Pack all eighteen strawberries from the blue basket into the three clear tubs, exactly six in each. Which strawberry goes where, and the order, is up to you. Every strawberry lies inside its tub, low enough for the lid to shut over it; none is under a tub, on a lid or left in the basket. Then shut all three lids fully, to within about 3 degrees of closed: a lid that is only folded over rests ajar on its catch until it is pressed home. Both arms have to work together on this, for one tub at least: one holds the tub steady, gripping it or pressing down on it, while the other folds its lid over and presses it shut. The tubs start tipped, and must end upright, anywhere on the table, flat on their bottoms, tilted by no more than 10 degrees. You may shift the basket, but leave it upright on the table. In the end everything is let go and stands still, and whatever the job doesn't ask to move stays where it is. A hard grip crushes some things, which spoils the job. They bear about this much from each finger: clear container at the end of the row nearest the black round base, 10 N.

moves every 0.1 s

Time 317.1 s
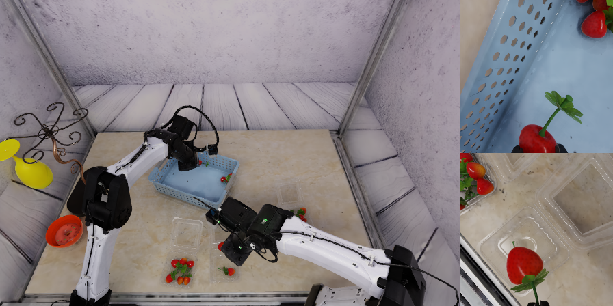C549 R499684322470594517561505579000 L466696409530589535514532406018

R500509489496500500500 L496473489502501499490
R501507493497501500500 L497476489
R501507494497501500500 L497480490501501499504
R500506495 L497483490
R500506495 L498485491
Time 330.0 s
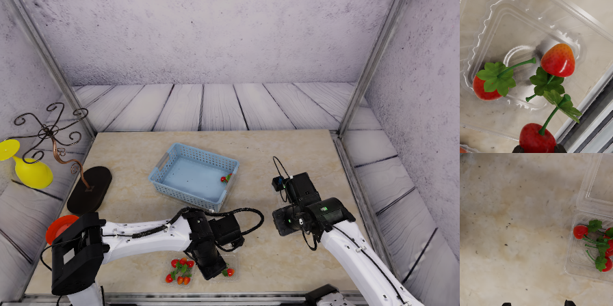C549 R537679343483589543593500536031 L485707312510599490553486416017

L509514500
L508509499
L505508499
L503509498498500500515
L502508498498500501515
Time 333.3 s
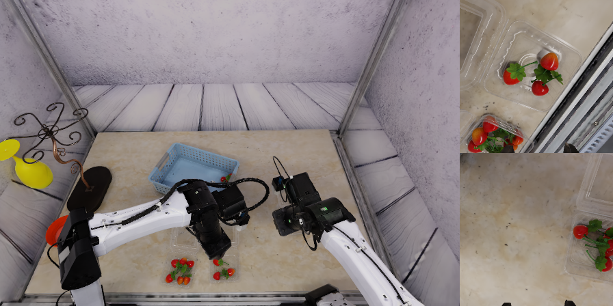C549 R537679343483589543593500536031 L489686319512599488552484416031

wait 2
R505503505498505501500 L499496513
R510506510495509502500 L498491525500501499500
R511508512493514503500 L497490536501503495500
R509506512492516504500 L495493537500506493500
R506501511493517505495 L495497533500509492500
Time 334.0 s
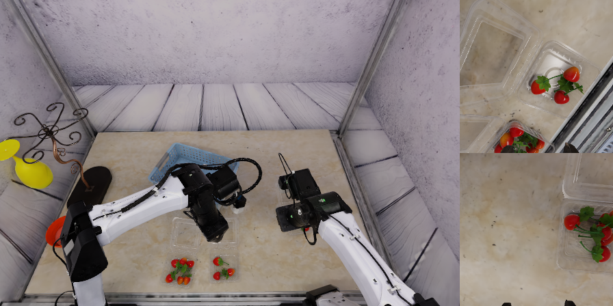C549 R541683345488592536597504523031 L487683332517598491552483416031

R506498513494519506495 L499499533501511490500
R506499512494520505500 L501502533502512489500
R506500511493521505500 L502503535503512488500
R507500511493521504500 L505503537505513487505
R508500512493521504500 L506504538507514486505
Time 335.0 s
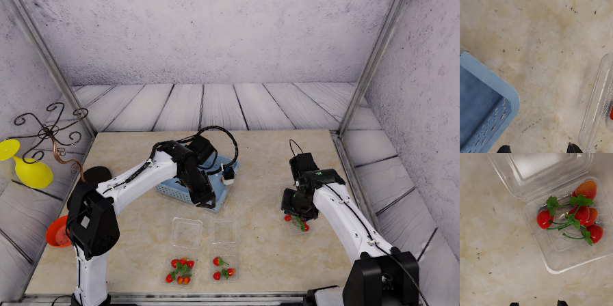C549 R548687352495597522595512471022 L483688362537593495527484405035

R509502510492522502500 L508506540513516486500
R509502510492522502500 L509506540513516487500
R510503509492522501500 L509506541514516487500
R510503509492522501500 L508507541515517487505
R510504509492522501500 L507507540515517487505
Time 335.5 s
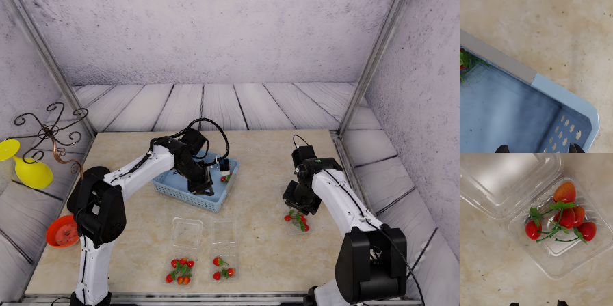C549 R552689356497599514584510446022 L482693378547588501511496401038

R511504508492522500494 L508506540516517488500
R511504508492522500494 L508506540517517488500
R507502505494516499500 L509503527513514490500
R507501504494514499500 L509503524512513491500
R507501503494513499500 L509502523512512492500
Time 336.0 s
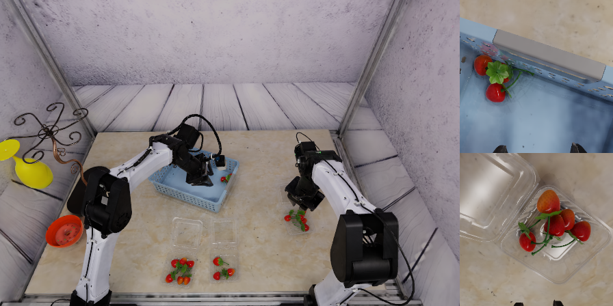C549 R554690359498600507570507429017 L481697391555583507497510401039

R508502505494514499500 L508502525512512492500
R507502503495510498500 L506502518508509493500
R506502502495508498500 L506502515506507494500
R506501503496506498500 L507502512504506494500
R507501504496506498500 L508501512504505495500
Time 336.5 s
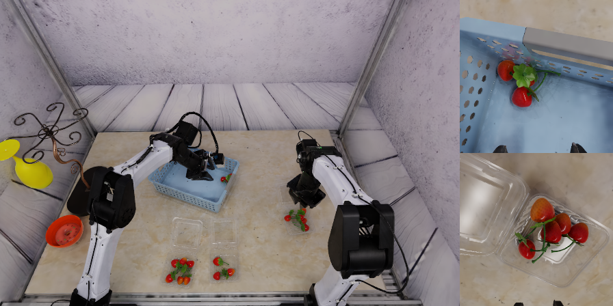C549 R556691361498600503562504421017 L482699397558581510490519402039

R508502503496505498500 L506502511503504495500
R507502502497505498500 L505503509502503495500
R507502502497504498500 L505502509502503495500
R506502503497504498500 L505502509502503496500
R506502503497503498500 L506502509502503496500
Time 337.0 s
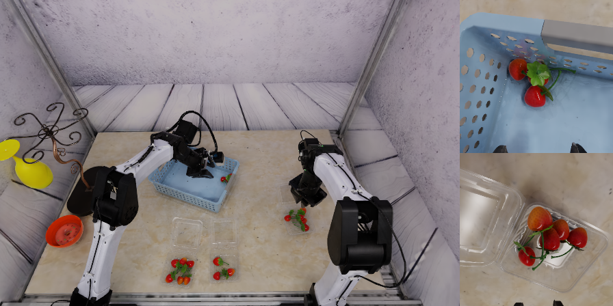C549 R558692362498600502558503418017 L481700401559580511488522403039

R505501502497502498500 L505501505501503496500
R504500501497502498500 L505501501500503496500
R503500500498501498500 L504501499499502496500
R503500500498501498500 L505501499499502496500
R503500499498501498500 L505501499499502497500
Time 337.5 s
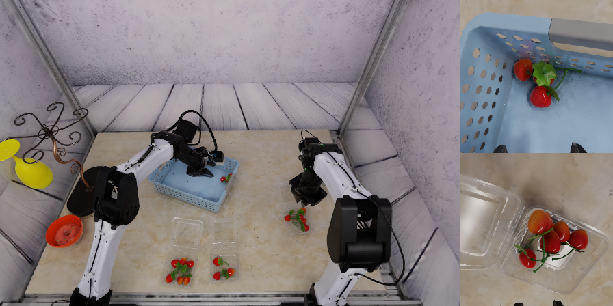C549 R558693362498600501557502418017 L482700402560579511487523404039

R503500499 L505501499499502497500
R503500499 L504501500499501497500
L503500499
hold
hold
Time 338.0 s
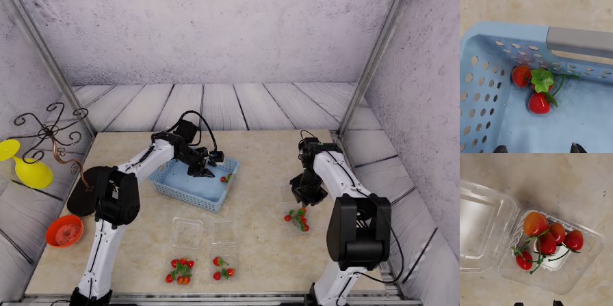C549 R559693362500600500556500417017 L483700402562578509486522403039

hold
hold
hold
hold
hold
R500510500 L505508499504506504500
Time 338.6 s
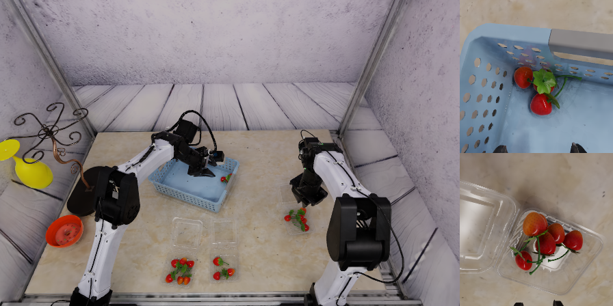C549 R559693362500600500556500417017 L483700402563577510486523404039

R501519500 L511514500508511507500
R502528500 L516521501511516510500
R502534499 L518524500513519512500
R501531501 L517527499510515511500
R500527503 L514528501507510508500
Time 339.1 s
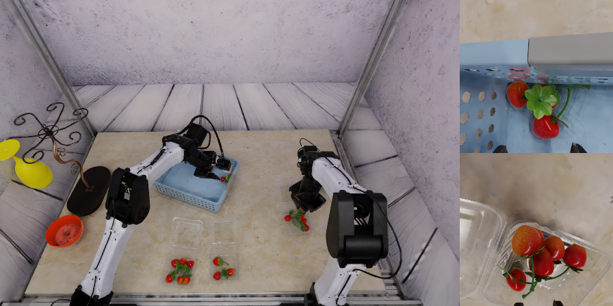C549 R560702361500600497555498417017 L489708403559581508469532410039

R499523504 L509526503504505506500
R499521503 L507524506503503504500
R499515502 L505514506504502503500
R499510501 L505504505504501502500
R499506501 L503500504504501502500
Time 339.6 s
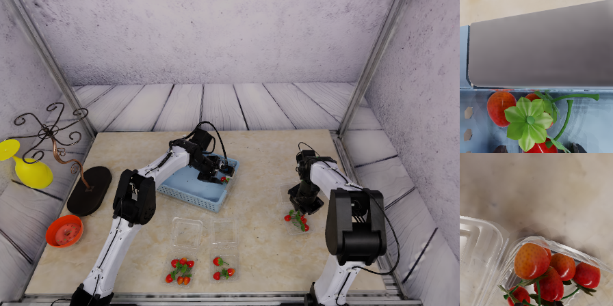C549 R560706362500600500555500417017 L491715404557582507465532412039

R499505499 L502500503503501503500
R499505498 L502501502503501503500
R499505497 L502501501502501503500
R499505497499499500483 L501502499501500502471
R499503498499499500483 L501501499500500502471
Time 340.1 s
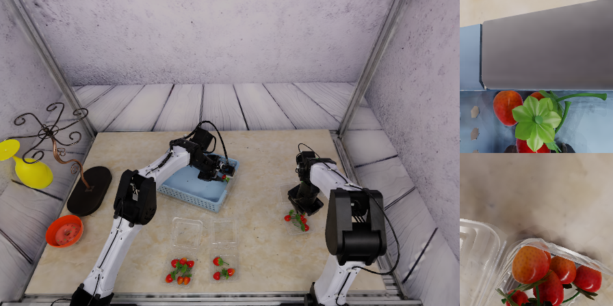C549 R560708362500600499555499417002 L491714405556582509465534413020

L500501498500500501484
L500502498
L500502498
L499502498
L499502498
L499502498
L500502498
R500494500 L497495496
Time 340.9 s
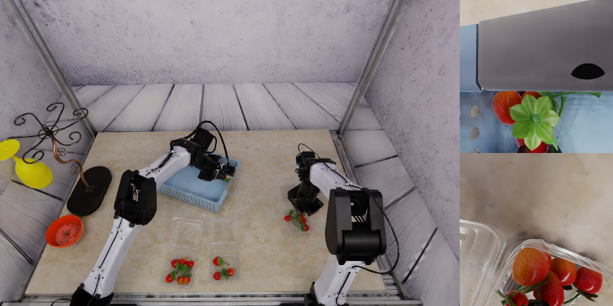C549 R560708362500600499556499417000 L491715405555583509464534413011

R500488500 L495488495
R500480499 L491477492
R499473499 L488467490
R495471495 L487453487
R492472489 L487443489
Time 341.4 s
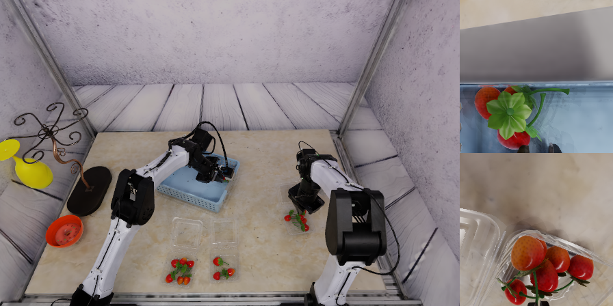C549 R559704361500600497556498417000 L489712401553584505463529412011

R490474486 L488439492504500497500
R491478489 L490449496504500497500
R493485491 L489458496503500498500
R495490492 L490466495
R496491492 L491467495
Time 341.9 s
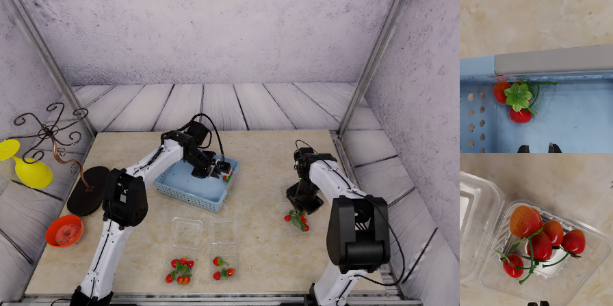C549 R557700358500600498557498418000 L487702398553584505462529412011

R496491492 L492463497503499497500
R496491493 L493462499504499497500
R496491494 L493464500504499497500
R497492494 L493467499503499497500
R497492494 L493468500503499497500
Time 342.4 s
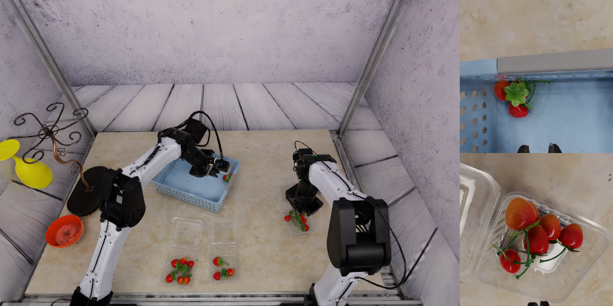C549 R556700357500600498557498418000 L485698396553585505462529412011

R497491495 L493466500504499497500
R497491496 L494467502504499497500
R497491496 L496467503505499496500
R498492496 L496470504505499496500
R498492497 L497470505505500496500
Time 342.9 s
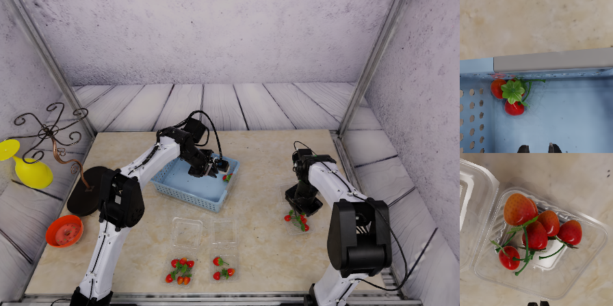C549 R556699356500600498557498418000 L485697395553585504462527412011

R499493497 L497471505505500496500
R499496498 L497471505505499496500
L498473504505499496500
L500479503504500497500
L502490501
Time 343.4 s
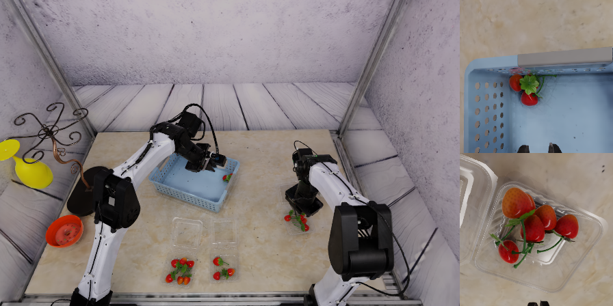C549 R555697355500600499556499417000 L484688397555583509464533413011

L503501500
L501507499
L501508499
L501508499
L501507499
L501507499
L500507499
L500507499
L500507499
L500507499
R506505508501501500514 L505518505498498499511
R511510515501502500513 L509530511497496497511
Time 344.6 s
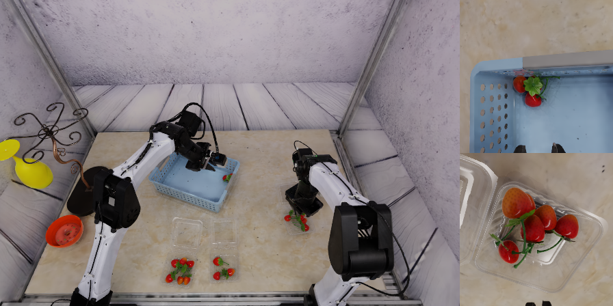C549 R555698356500600499556499417008 L484689397556582509464534413018

R514517520501502500513 L513539516496495495517
R516523523 L516541519496493494511
R511525520 L518538518496493493515
R507524516 L519534517497493492510
R504523511502498500500 L519531515498494493505
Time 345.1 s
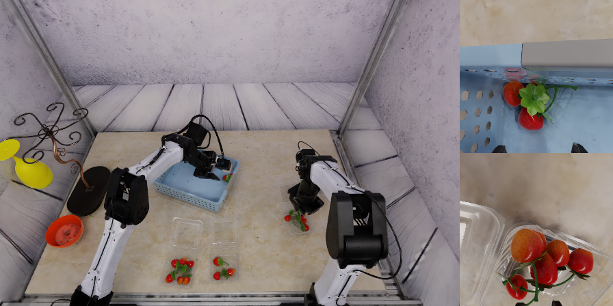C549 R559704361500600499554499416015 L489707403559580507471530409041

R503524506501497500500 L519530513499495495500
R503520503 L517526511500496496500
R503514502 L516522510501498497500
R503510502 L512509509502498497500
R503509501 L508506507
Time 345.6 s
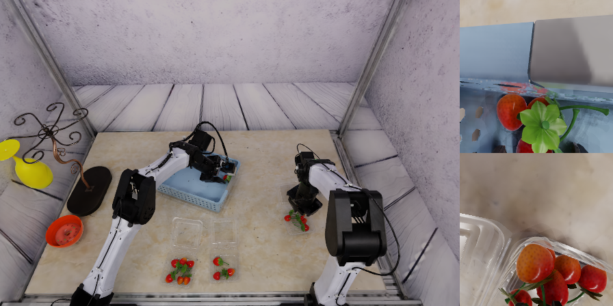C549 R559708362500600501556501417015 L493715405563578508474530408041

R503508500 L505506504
R503508499 L503506503
R503507499498500500485 L502506503
R502505499498500500485 L501506502
R501502500 L500506501
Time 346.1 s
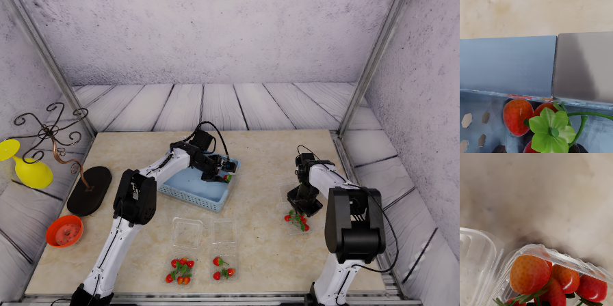C549 R560710362500600499556499417001 L495715406564577509476531408041

L499506501
L499506500
L498506500
L498506499499500502470
L498506499499500502470
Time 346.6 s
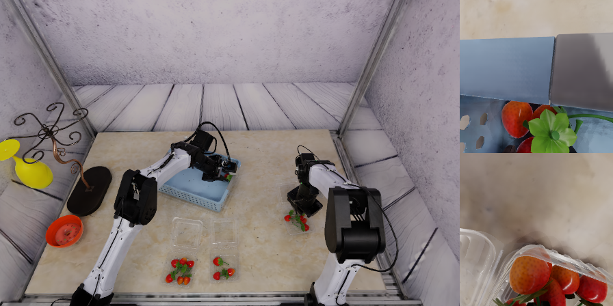C549 R560710362500600499556499417001 L495715406563577510476531408027

L498504499499500501483
L496504498499500501486
L496504498499500501486
L496504498499500501486
R500493500 L497503498
R500487500 L497503498
R500480499 L495497496
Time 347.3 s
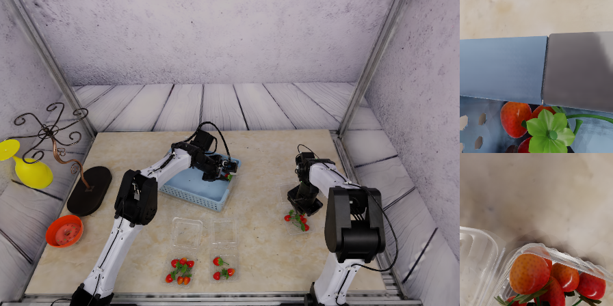C549 R560709362500600499556499417001 L495715406563577510476531408025

R499475498 L493490494
R495472491 L490480491
R490468484 L487469489
R487471479 L484456486
R485477480 L484445486
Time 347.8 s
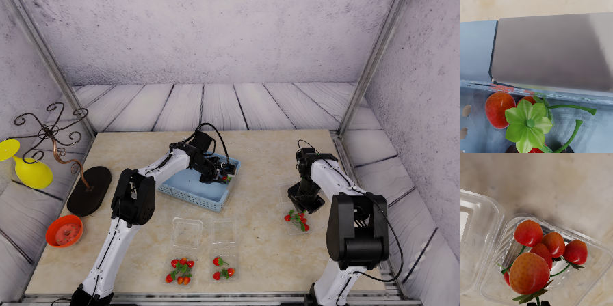C549 R558700359500600499557499418001 L492715402560580506475526407025

R486485481 L486437490502500498490
R490493483 L492436497506500495487
R494496487 L496434501508500494489
R497496491 L498436501508501493489
R497496493 L500437502508501493489
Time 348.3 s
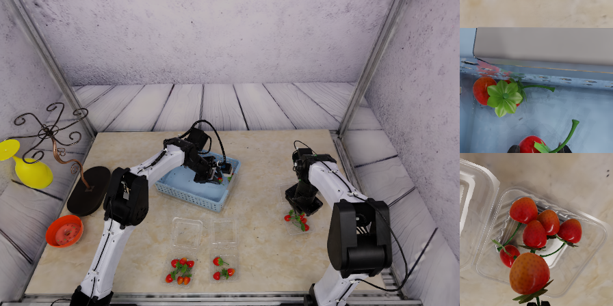C549 R556698356500600498556498417001 L488709398557582503474522406023

R497496494 L500439503508501493490
R497496494 L500439504509501492490
R498496496 L501439505509501492490
R499498497 L501438506510500491490
L501439506510500492490
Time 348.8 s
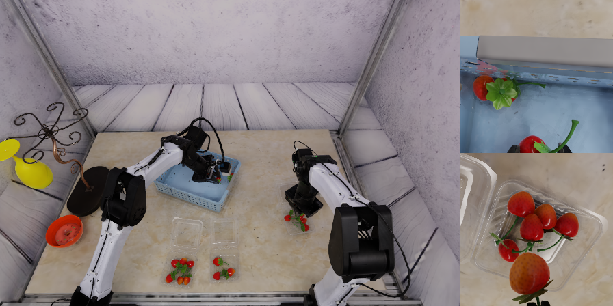C549 R555697355500600499556499417001 L486705396556583502474520406022

L502439506510500492490
L502443506509501492490
L503447506509501492490
L503448508509501491490
L504447510510500491490
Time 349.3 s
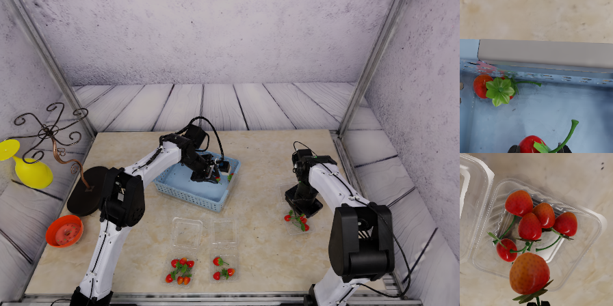C549 R555697355500600499556499417001 L486704395556583502474519405022

L505447510511500491490
L505447510511501491490
L506450509510501491490
L506460507508501492490
L505476503504501495490
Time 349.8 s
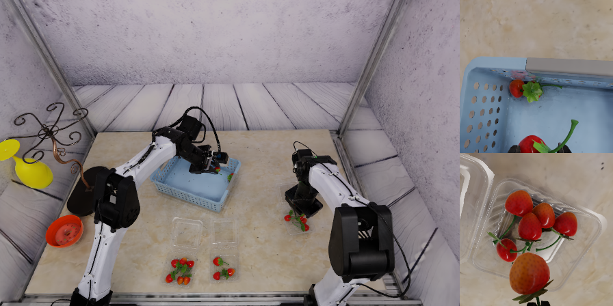C549 R555697355500600499556499417001 L486691398561579509476530408022

L503494500
L502505499
L501509498
L500509499
L500509499
L500508499
L500508499
L500508499
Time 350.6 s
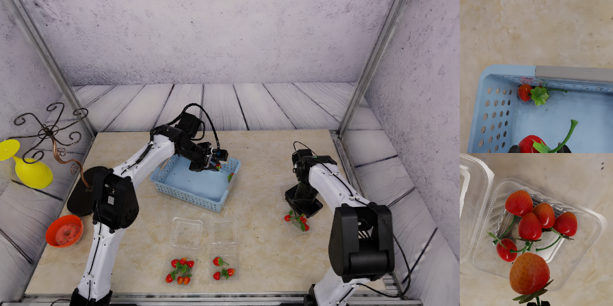C549 R555697355500600499556499417001 L487689398563577510476531408022

L500508499
L500507499
L500504499
hold
hold
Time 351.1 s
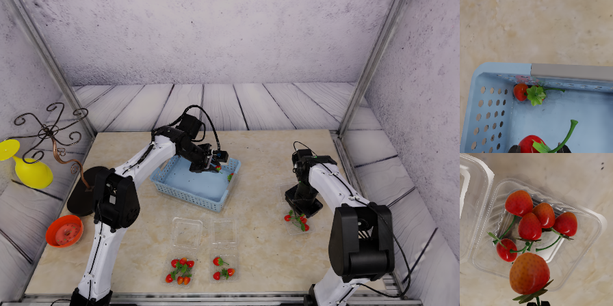C549 R555697355500600499556499417001 L487691398562578509476530408022

hold
R497507495501508500500 L502496488501501501490
R495515489501517500500 L503493476502502503490
R494522488501523500500 L503489466504505506490
R494523493502527500500 L505476464509509508490
R496522501503522501500 L505468467513511508490
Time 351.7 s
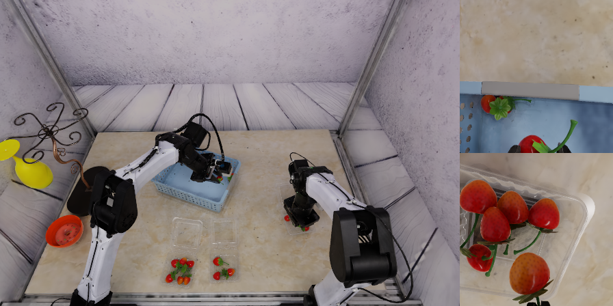C549 R553705349501600496539496408001 L489693387557582503467527409022

R498522505503515501500 L501473467513512510490
R499520508503509501500 L497482465511512512490
R499520507503505501500 L495489464510512513490
R499516506501504501500 L495491462510513514490
R499511504 L494490462510514514490
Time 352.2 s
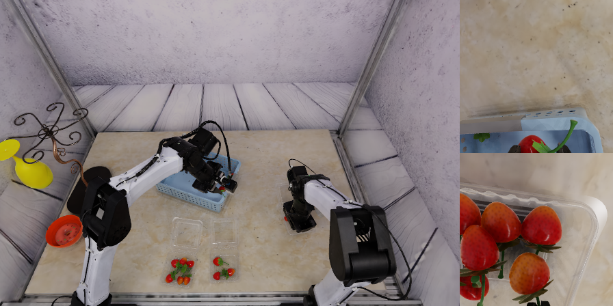C549 R553710349500600500530500405001 L491689373547588502447530420022

R499506505 L495489463511515513490
R499505503 L494490464511515513490
R499505502499501501520 L493491464511516513490
R499505501499501501519 L493492464511516513490
R499504501499501501514 L493492464511517513490
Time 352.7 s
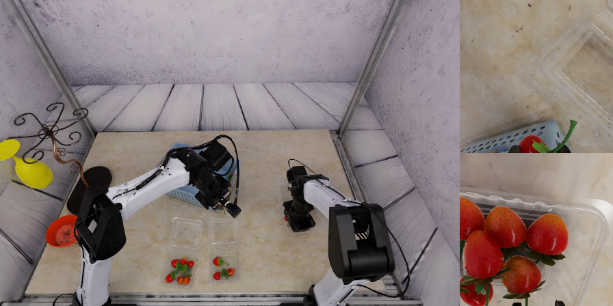C549 R553711350500600500529500404019 L493688357534594501427528438022

R499502501 L492493464511518513490
L492492465511518512490
L491493466511518512490
R499492500 L492493467511519512490
R500485500 L492493468511519512490
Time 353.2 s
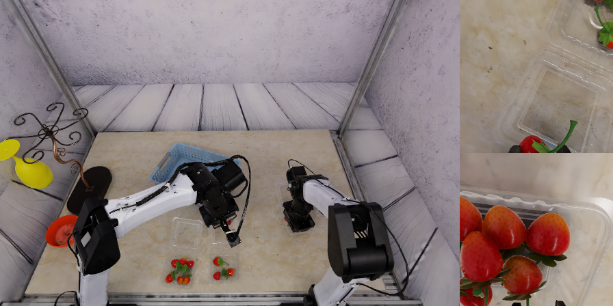C549 R553712350500600499529499404019 L495688343522597504410522462021

R500474501 L491494469511519511490
R500464501 L490495469511519511490
R501457502 L490494474510517510490
R502456500 L490492480510514508490
R503461498 L490492486509511507490
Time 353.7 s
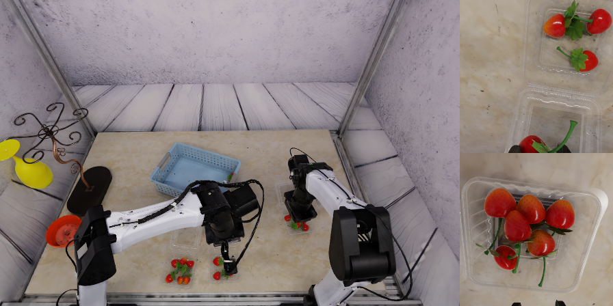C549 R552700354499600501529501404019 L497689330513599508402514487021

R503467496 L489492489508509506490
R503477493 L489492495506506504490
R503480495 L489492496505503503490
R503482496 L489492495504502502490
R503481499 L490492494504501502490
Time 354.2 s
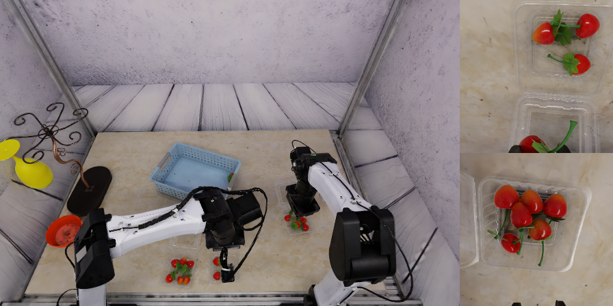C549 R553693354499600500528500404019 L497690327510599511401511495021

R503483500 L491491494503501501490
R503485499 L491491495503500501490
R503486499 L490492495503500501490
R503487499 L490492494503500501490
R503489499 L491492495503500501490
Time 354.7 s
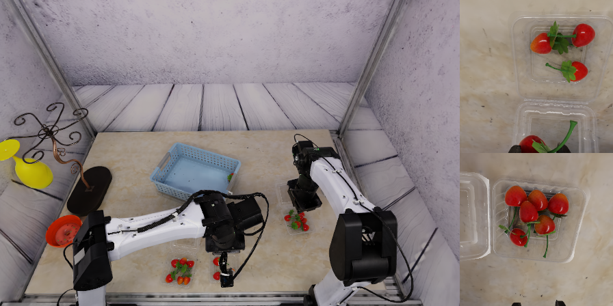C549 R553688355499600501528501404019 L497690325510599511401510497021

R502493498 L491491498503499500490
R502496497 L491491500503499500490
R502497497 L491491501503498500490
R502497498 L491491501503498500490
R502497498 L491491501503498500490
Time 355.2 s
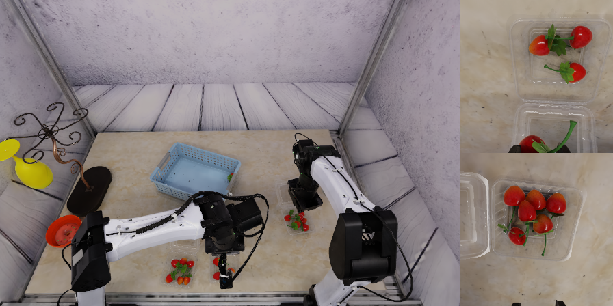C549 R554688355499600500528500404019 L496689324510599511401510498021

R501497499 L493492501503498500490
R501498499 L495495501
L497500500
L498503499
L499502499
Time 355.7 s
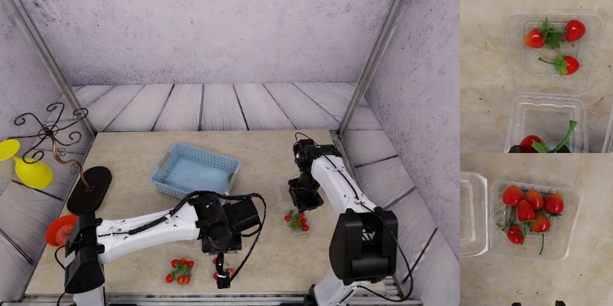C549 R554687355499600499529499404019 L494687325509599514401510496021

hold
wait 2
L504513502
L507526505
L510537507
L514543509
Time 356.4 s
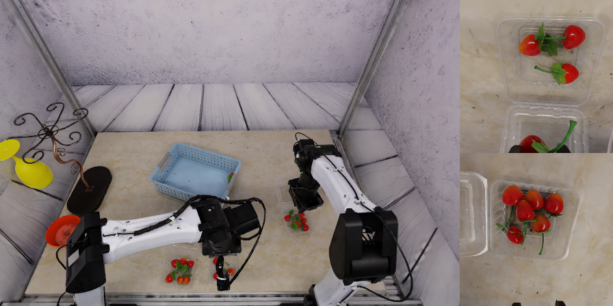C549 R554687355499600499529499404019 L494693324508599514400509496021

L515547508
L514547508
L512544507
L512541507
L511536507500501497490
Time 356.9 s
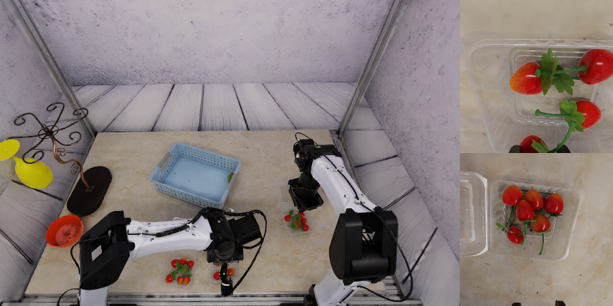C549 R554687355499600499529499404019 L496709325507599513400508497021

L510533506
L508523505
L506515504
L505509504
L504508503
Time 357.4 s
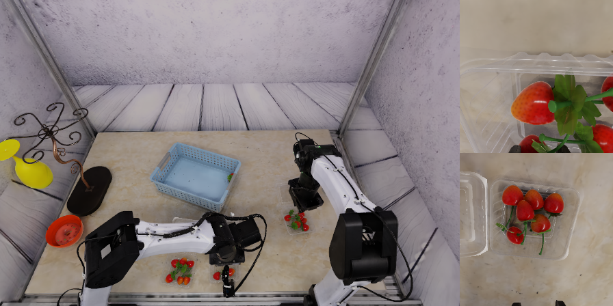C549 R554687355499600499529499404019 L497714326509599514401510497021

L503508503499501500514
L502508502499501500511
L501508502499500500508
L501505501
L501503500
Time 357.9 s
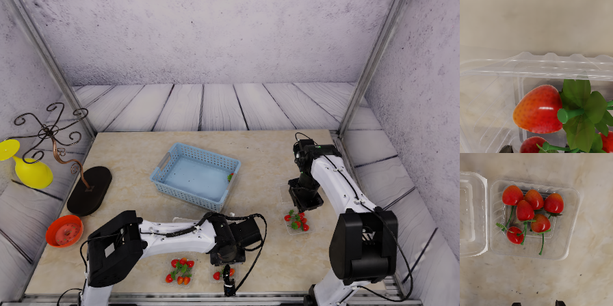C549 R554687355499600499529499404019 L498716327510599514401510496032

hold
hold
hold
L499493500
L499486500
L499474500
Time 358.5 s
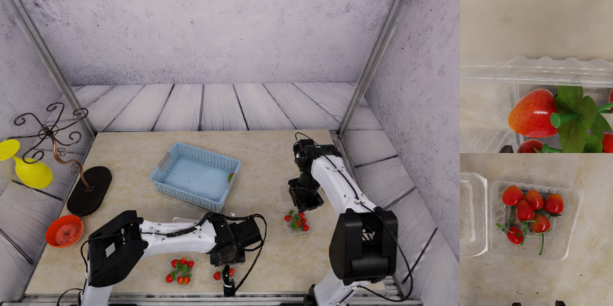C549 R554687355500600499529499404019 L497716326508599513400509497032

L500463500
L500445499
L497432496
L492422492
L487419487
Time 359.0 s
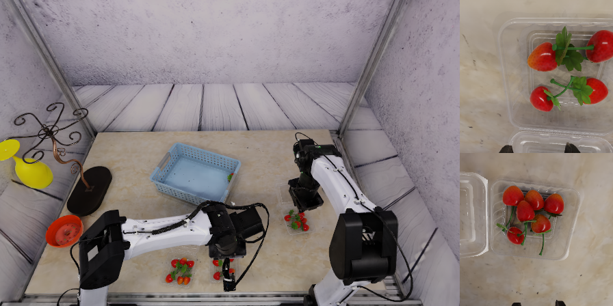C549 R554687355500600499529500404019 L498699326510599513401510497032

L486442488
L487465490
L490484492
L494489494
L498488496
